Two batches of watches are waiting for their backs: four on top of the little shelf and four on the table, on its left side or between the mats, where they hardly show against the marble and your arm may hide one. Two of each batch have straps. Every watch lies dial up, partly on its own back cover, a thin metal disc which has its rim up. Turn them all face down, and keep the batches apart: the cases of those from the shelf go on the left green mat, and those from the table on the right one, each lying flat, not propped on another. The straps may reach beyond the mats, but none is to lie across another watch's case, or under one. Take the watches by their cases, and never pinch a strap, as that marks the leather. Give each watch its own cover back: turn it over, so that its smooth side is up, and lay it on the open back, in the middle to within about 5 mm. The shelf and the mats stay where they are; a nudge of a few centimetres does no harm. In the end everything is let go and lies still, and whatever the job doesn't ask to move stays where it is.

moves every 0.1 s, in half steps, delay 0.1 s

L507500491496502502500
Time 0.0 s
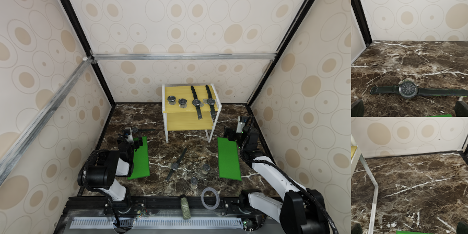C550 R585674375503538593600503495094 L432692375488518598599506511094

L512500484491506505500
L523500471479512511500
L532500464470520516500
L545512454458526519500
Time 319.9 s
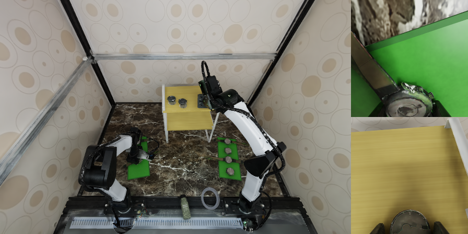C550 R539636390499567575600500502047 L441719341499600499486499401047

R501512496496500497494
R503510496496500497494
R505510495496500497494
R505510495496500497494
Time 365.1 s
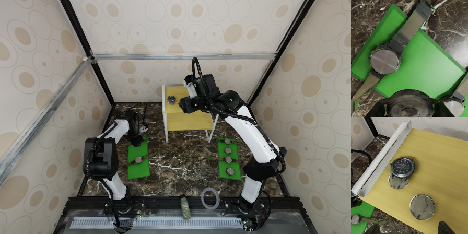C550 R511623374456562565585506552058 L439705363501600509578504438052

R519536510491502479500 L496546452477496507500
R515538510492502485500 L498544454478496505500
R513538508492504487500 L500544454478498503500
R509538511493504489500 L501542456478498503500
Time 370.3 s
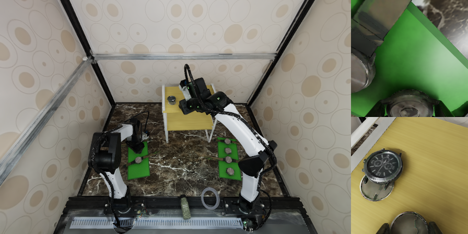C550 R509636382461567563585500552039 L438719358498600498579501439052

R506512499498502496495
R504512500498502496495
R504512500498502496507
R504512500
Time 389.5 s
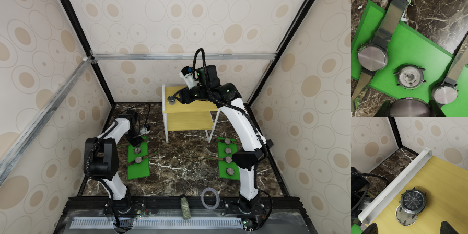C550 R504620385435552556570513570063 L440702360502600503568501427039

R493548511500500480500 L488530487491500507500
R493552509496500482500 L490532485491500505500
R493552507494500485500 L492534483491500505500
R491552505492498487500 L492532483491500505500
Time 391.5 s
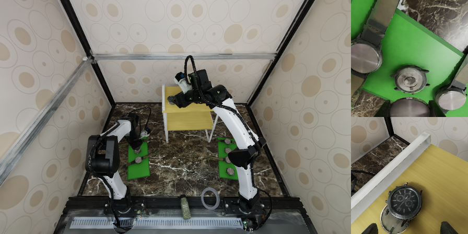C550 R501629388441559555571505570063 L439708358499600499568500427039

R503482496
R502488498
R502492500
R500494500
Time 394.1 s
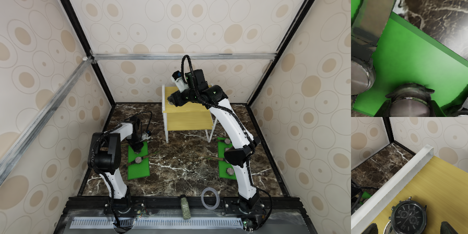C550 R497629391440556558571504570063 L439716359498600499568501426039

R479548523496500499495
R480540521496500499494
R482538518
R486524514
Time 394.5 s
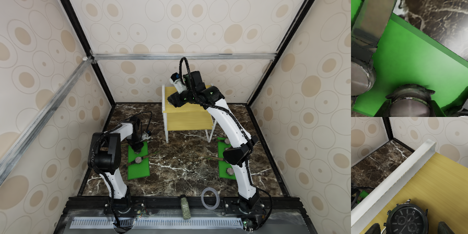C550 R496631392441556557571504570056 L439716359498600499568501426039

R486530514
R486540514494500497500
R487536512494500497500
R491522507
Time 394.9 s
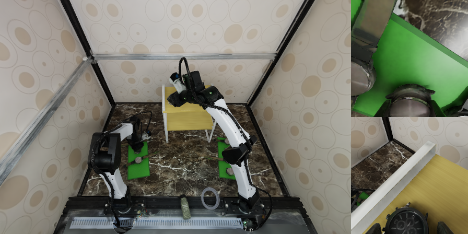C550 R495634393441558557571504570056 L439716359498600499568501427039

R496506502
hold
hold
R501498496
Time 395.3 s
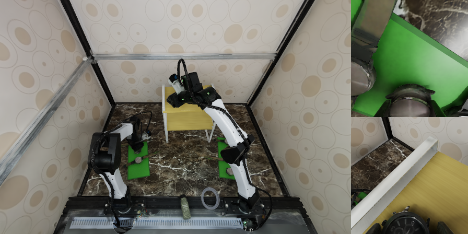C550 R494635394441558557571504570056 L439716359498600499568501427039

R501500496
R501500496
R501500496
R501500496
R501500496
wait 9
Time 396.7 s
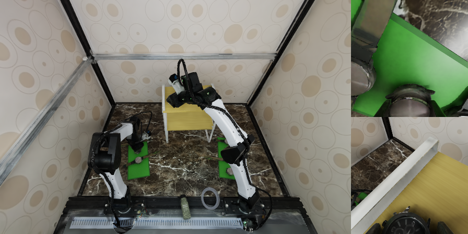C550 R494635394441558557571504570056 L439716359499600499568501427039

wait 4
R502500498500500500495 L500500500500500500514
R502500498500500500495 L500500500500500500511
R502500500500500500490 L500500500500500500506
R498500502500500500490
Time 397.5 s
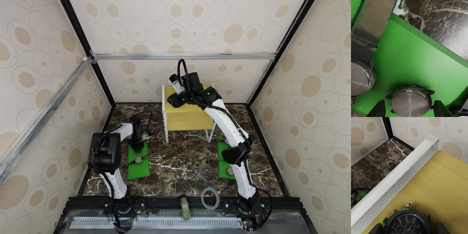C550 R494635393441558556571505570049 L439716359499600499568501427050

R499500504502500500490
R500500504502502500490
R499500506502502500495
R499500506502502500495
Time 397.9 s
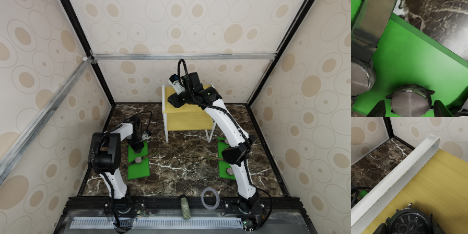C550 R494635393441558556571505570044 L439716359499600499568501427050

R499500506502502500495
R499498504502502500505
R499500504
R499500504
R499500506
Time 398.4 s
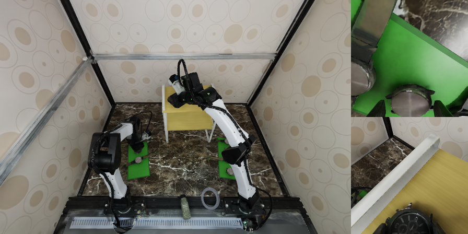C550 R494635393441558556571504570044 L439716359499600499568501427050

R499498504
R499498504
R499498504
hold
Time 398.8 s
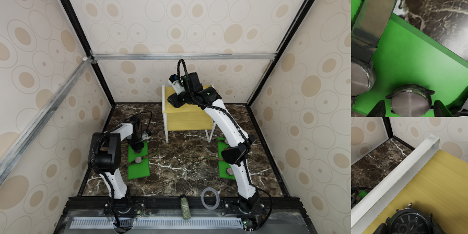C550 R494635393441558556571504570044 L439716359499600499568501427050

hold
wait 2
R504488498502500502500 L500486500
R507478493504500503500 L500472500
R514458484507500507500 L500446500
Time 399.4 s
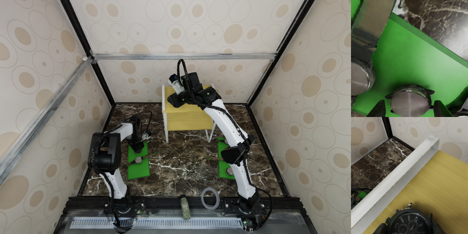C550 R494635393441558557572504570044 L439716358499600498568499427050

R521438477509500509500 L501420506
R530412462512500513500 L523410503515502492500
R536390451512500517500 L543410491522504485500
R544400428503502522500 L563424472529506476500
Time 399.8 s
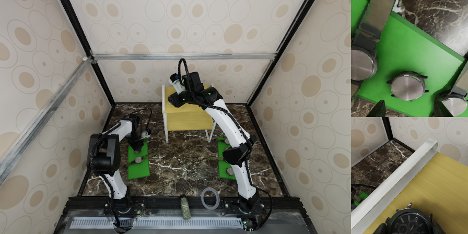C550 R496631392440556558572504570044 L441707358501600501567501426050

R547420408491504525500 L574440461533506472500
R536446419489502522500 L557462471525502477500
R525456422486502530500 L558460483533502474500
R517472425482502534500 L564454492538502469500
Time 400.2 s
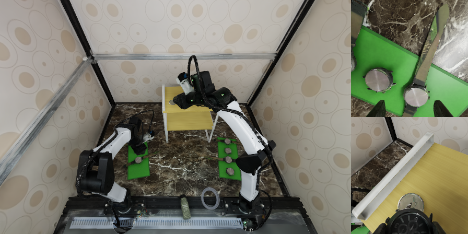C550 R503624380438555556573514567044 L451701350512599511564501424050

R513486440481502527500 L552462496533502474500
R514480436482502532500 L558450497539502471500
R516474432482504536500 L564448498542502469500
R517482439486502530500 L554458497535502474500
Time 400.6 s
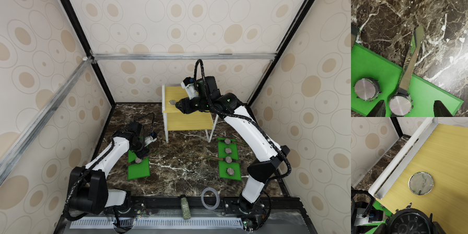C550 R506629371436558550574530560044 L459697344524594524563504422050

R516478436484502534500 L558448499538502469504
R514484436483502538500 L564442500542502467500
R511492446484500530500 L553452502535502472500
R513496444482502532500 L558442499538502469500
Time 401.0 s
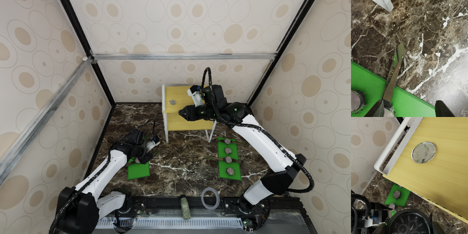C550 R510633362432557545572545552044 L467693338536586535561507421053

R513496446480502535500 L565436502542500465500
R514502452483502528500 L553446502537500471500
R516502450482502530500 L555434503540500469505
R516506450480502537500 L559428507544498466505
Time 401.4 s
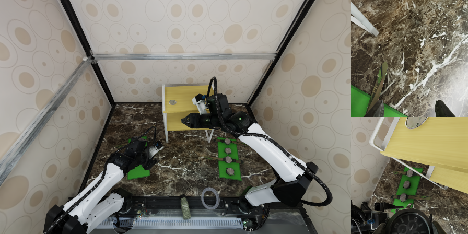C550 R512637355427555541569558544044 L475689334547576544560509420055

R515508458484502530500 L549440508539496471500
R517510456482502530500 L553428506542494467500
R513510458482502534500 L556418509546492464500
R511510462486502530500 L548426510540494469500
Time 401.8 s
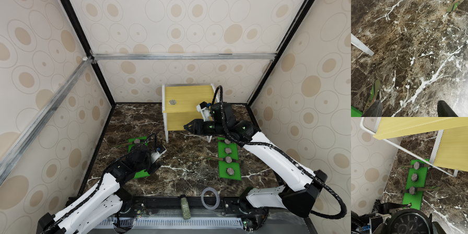C550 R515644348423552537563570533044 L484686329558564550557513419057

R515518460482502530500 L550418510542492465505
R511518462480502535500 L554406511547488458505
R512516466486502530500 L549416508542490463500
R512518466482502530500 L551406506543490458500
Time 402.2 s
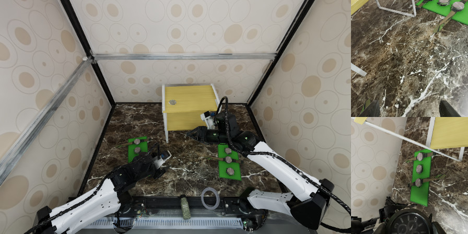C550 R518652342419549533557580519044 L493682323567551554553518417062

R508514469482502534500 L554394509546486452500
R507510473486500530500 L547398508541488455500
R506514471482500530500 L549394508542490450500
R503508475482500532500 L548388512544488446500
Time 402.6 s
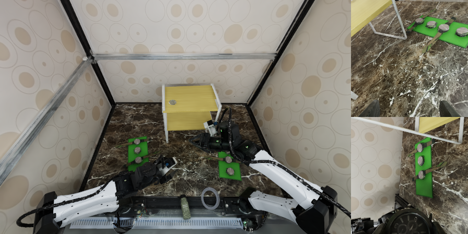C550 R520658338416544530549587507044 L500677321572536559554524419062

R503504479485500528500 L541398509538490451500
R503506477482500530500 L540396511537490453500
R502500480482502532500 L534390518536490451500
R504500481485500528500 L528396517531490456500
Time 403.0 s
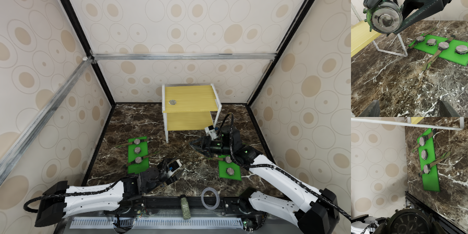C550 R521663336412539528539592494044 L508674320576521562556527422062

R502496482485500526500 L525408521526492463500
R498490486489500526500 L517414526520492467500
R500492484491500525500 L514416529516492468500
R500494486493498523500 L513420527514494470500
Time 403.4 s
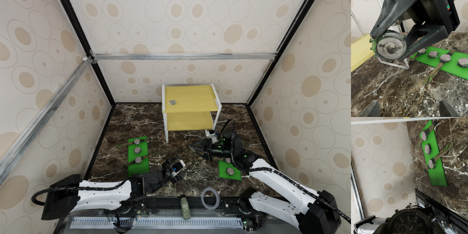C550 R521665334410534526530594483044 L512673322576515563558529424062

R501488490498498518500 L509416523515494472500
R501486490500498516500 L513414521515496472500
R499488488502498514500 L515412520513496472500
R500496484499498512500 L519414522513496472500
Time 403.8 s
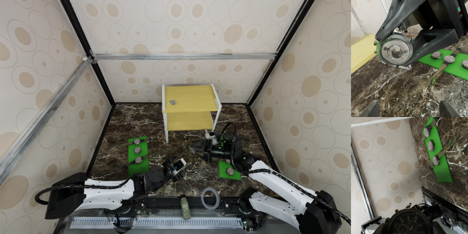C550 R521665334408530526525594477044 L513673324575515564559529425062

R500498484499498512500 L519416522513496472500
R500494486503496510500 L514418518513498472500
R499490488507496509500 L508416515513498472500
R499488488509496507500 L506416513513498472500
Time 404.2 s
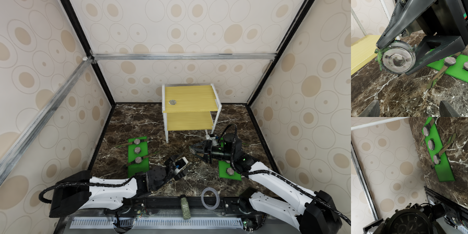C550 R521666334408529527522594474044 L515673325575514564559529425062

R501490488509494507500 L505416511513496474500
R501492488507494505500 L505416511513496474500
R501492490506496503500 L505418511513496474500
R501492494504498503500 L503426510511496476500
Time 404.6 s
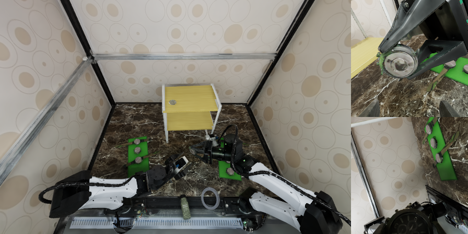C550 R521665332407527526521595476044 L516670325576511564560528425062

R501496496 L497446508510496483500
L497466504507498489500
L496484502503498494500
L498496502
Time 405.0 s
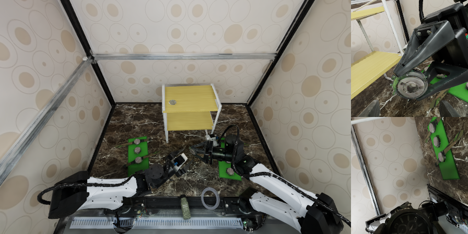C550 R521665332407525525519596478044 L516663326576502565562526426062

hold
L500504500
L500506500
L500506500
L500506500
L500506500
L500506500
L500506500
L500506500
L500506500
L500506500
L500504500
L500504500
L500504500
L506504503
L511502509500500504500
L516500512
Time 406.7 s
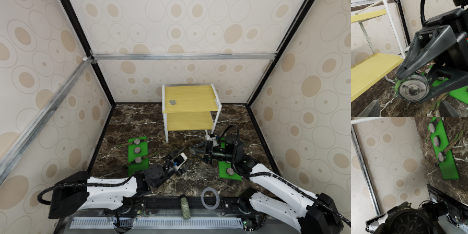C550 R521665332407525525519596478044 L516664327575503566563526427062

L518490514
L520486512504502500500
L517486506
L517484506504504498500
